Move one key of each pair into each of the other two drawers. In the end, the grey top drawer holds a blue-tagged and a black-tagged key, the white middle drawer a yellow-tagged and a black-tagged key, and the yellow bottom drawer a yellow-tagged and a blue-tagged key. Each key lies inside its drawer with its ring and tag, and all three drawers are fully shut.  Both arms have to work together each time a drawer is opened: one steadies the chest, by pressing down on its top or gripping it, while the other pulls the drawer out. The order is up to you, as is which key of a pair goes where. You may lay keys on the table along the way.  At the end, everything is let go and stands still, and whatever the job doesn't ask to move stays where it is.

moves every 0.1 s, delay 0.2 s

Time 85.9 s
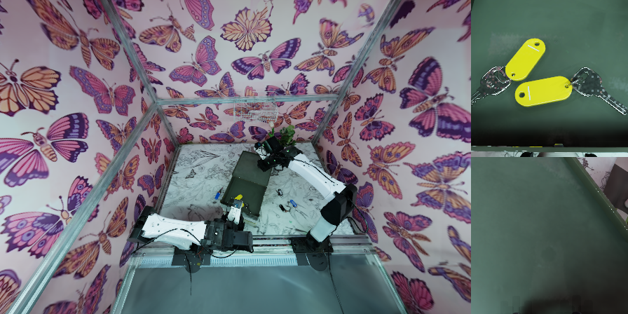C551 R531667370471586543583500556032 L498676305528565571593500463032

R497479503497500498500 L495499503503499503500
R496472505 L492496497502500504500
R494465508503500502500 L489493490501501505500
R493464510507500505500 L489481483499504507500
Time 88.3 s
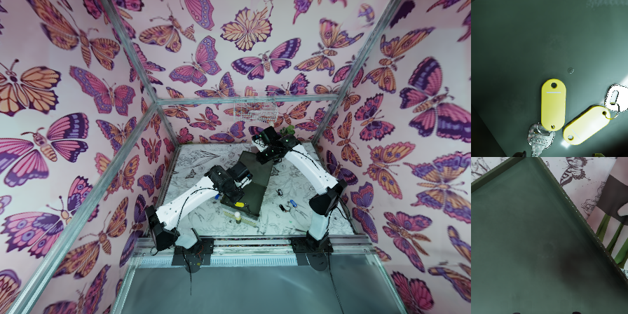C551 R529657373473587540583500556032 L497669324519597516563500423038

R500502499 L502503503
L502501502
L501500502
hold
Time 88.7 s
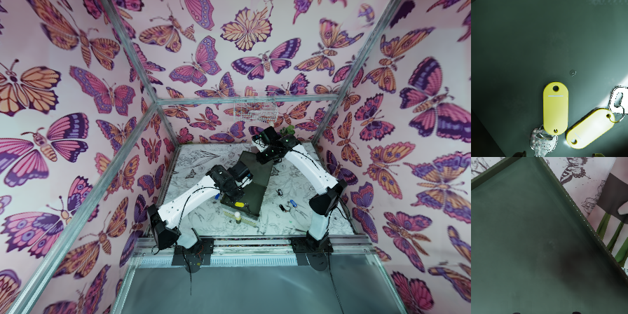C551 R529657373473588540583500556032 L497670325519597515562500421038

hold
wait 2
R509500491498500500500 L509504507501500499500
R518499480496500501500 L518508514502501498500
R537496464495501501500 L517517514
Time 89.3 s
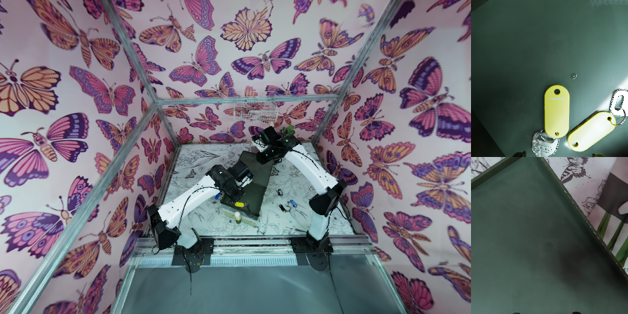C551 R529657373473588539583500556032 L497670326519597516562500421038

R552492452495503502500 L513523511
R557496450496505504500 L505522504501500499500
R554504453497505504500 L500520500
R544526459496505502500 L499511499500500500500
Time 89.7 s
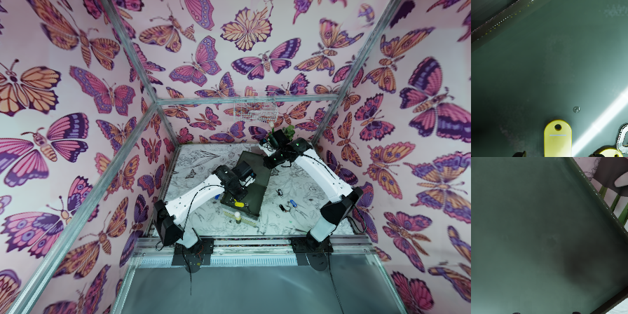C551 R540655362474589537584502554032 L501676329520597516561501421038

R536543466496506500500 L497506498
R527557470495506498500 L497501498
R521561472496506499500 L497501498
R518564474497506498504 L497500498
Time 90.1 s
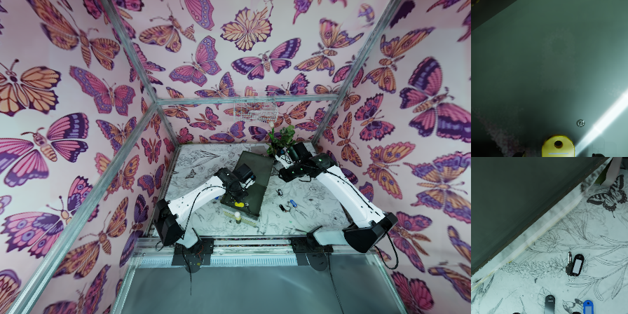C551 R556663346477591535588504548032 L502680329519597516561501421038

R517568475498507497500 L497500498
R514569476497507496500 L497500497
R511570477497506495500 L497499497
R507559481497505496500 L498498498
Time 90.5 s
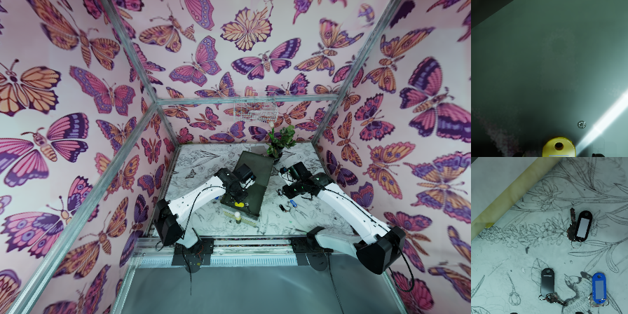C551 R563685334483594529590503544035 L501680329519597515561501421038

R506548485498504497500 L499497499
R504532491499503498500
R503524491498502499500
R502515494
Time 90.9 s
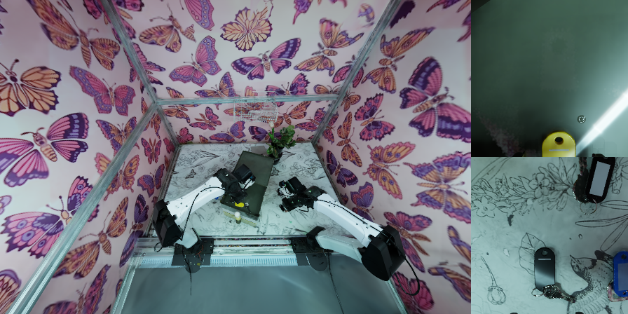C551 R566703325489597523591500541035 L501680329519597516561501421038

R502510495
R502508496
R503508496
R503508496
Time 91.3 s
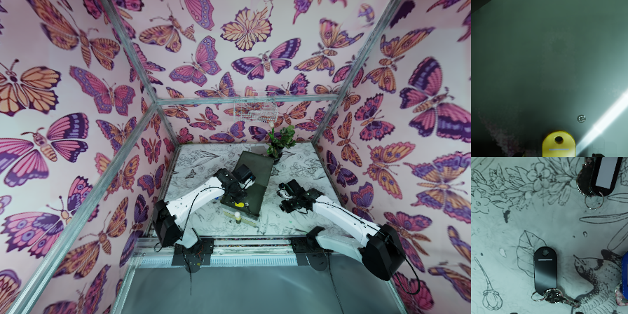C551 R566706325490597523591500541035 L501680329520597516561501421038

R503508495
R503506496
R502504498
hold
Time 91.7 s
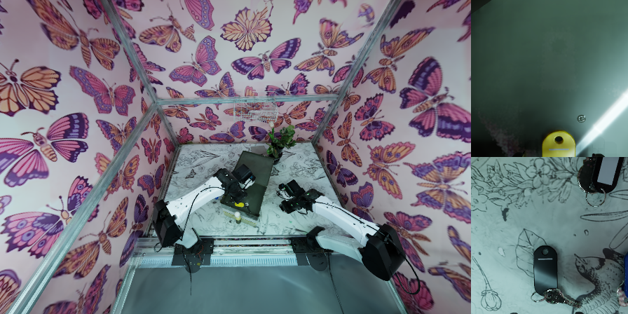C551 R567707324490597522591500540035 L501680329520597516561501421038

hold
hold
hold
hold
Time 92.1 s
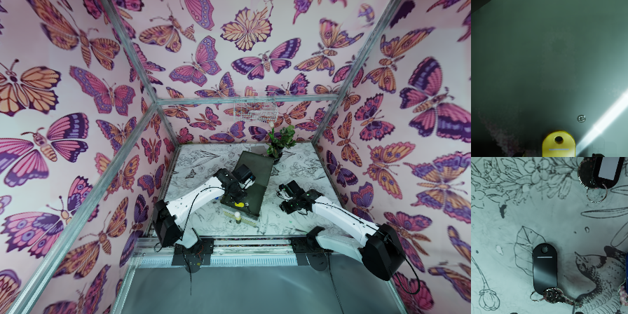C551 R567708324490597522592500540035 L501680329520597516561501421038

R495501508502498501500 L501503500
R489502516503496502500 L501506501500500499500
R489511518503496502500 L501509501
R490518518502496501500 L500511500
R494520513502497501500 L500508501501500498495
R497520508 L499508500501500499495
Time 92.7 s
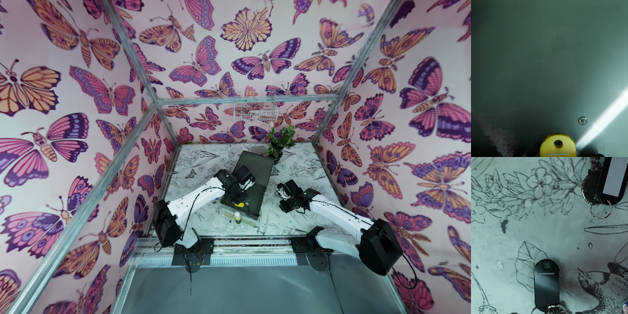C551 R565710327490597523591500541035 L500682328519597515561500421038

R498515504501498500500 L497511498499500501491
R498512503 L494513495498499503491
R499508501 L493511495497499504491
R500505499499498500500 L494509494496499505491
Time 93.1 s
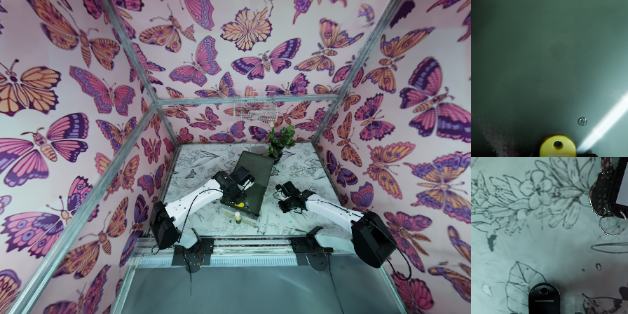C551 R565716328490597523591500542035 L500682328522596517561501421028

R500502499 L497501497496500504491
L499495498495500504491
L500487499496499504491
L499484500497498504495
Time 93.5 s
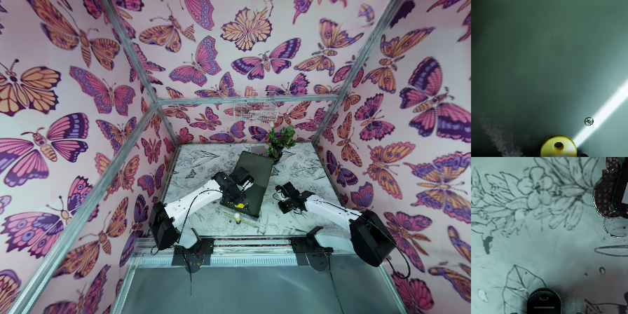C551 R565718328490597523591500542035 L500682328520596517561501421020

L502475503498495503495
L507468506498493503495
L507464506497490502506
R498499500 L503464504496488502500
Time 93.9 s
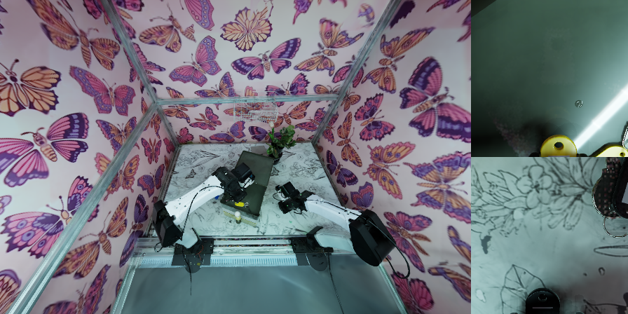C551 R565718328490597522590499543035 L501675329519597515562500422019

R498499501 L482468502495486502500
R499499501 L467470503495486502500
R499499501 L445479509496484501500
R499498501 L432483514499483498500
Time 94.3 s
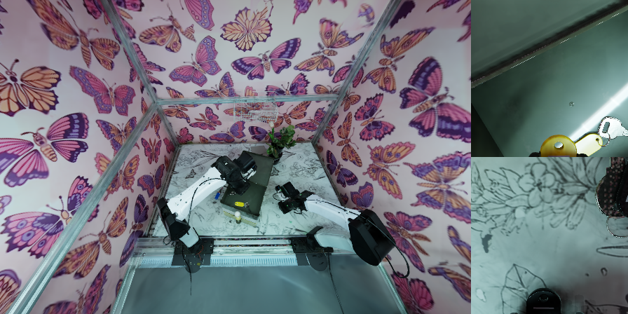C551 R565719328490597522590500543035 L502663332520597516569498428020

R499498501 L428495513501483497500
R499498502 L431508510502485498500
L446528507502485500500
L459542509503485501500
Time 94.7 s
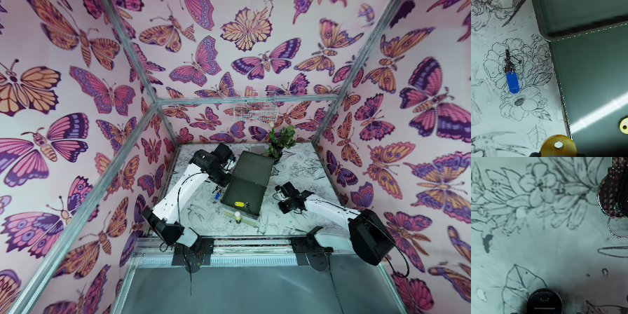C551 R565718328490597522590500543035 L479659338516597519584497446020

L472552509505485501500
L477554510507483500500
L481556511509482499500
L481558512511480499500
